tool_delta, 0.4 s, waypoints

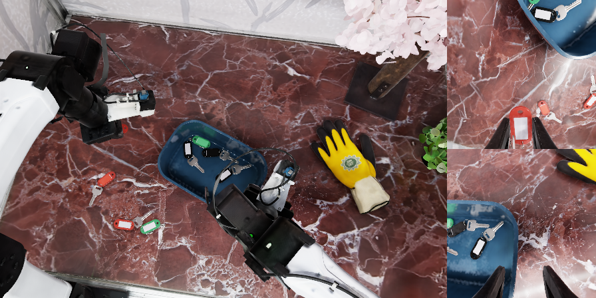R 92 670 106, 15 82 56, 90 12 -43, 39. L -228 625 242, 13 99 4, 29 0 -96, 22. Camera 766, 1 95 30, 100 -1 0

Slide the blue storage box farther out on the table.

R481489533502499500501 L434456496492503534497
